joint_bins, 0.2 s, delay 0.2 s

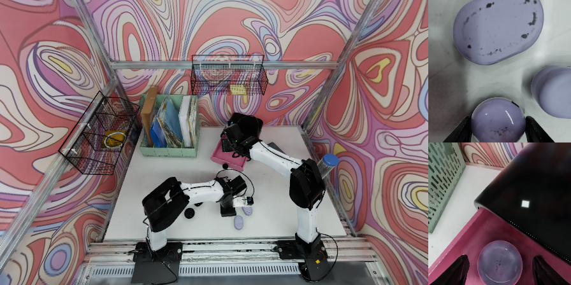R joints 37 115 96 -28 19 19, 467 -23 169, 71 13 -69, 18 -98 0, 62. L joints -58 105 64 -38 6 30, 172 -10 21, 1 -21 -98, -100 -2 0, 51. Camera -127 67 881, 64 -1 -77, -1 -100 0

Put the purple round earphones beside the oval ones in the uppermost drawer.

129 122 126 123 129 129 166 130 112 134 108 129 128 91
